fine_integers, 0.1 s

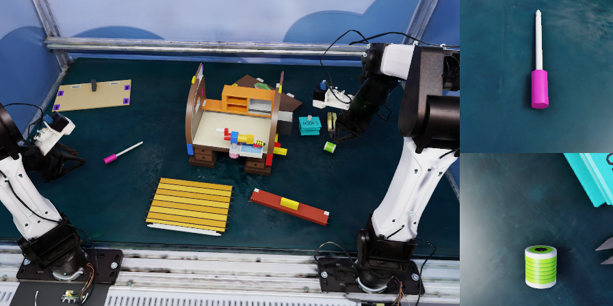R 344 -295 76, 12 23 -97, 88 -47 0, 43. L 243 363 62, 58 -56 -60, -71 -70 -3, 35. Camera -296 -34 686, 67 3 -74, 4 -100 0
34434,-29495,7628,-25631,-15407,-3402,4297,24340,36280,6200,23493,-9991,11946,3546

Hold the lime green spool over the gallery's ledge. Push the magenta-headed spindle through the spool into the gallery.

34485,-29440,7641,-25606,-15407,-3471,4390,24562,35045,5778,22854,-9573,12423,3426
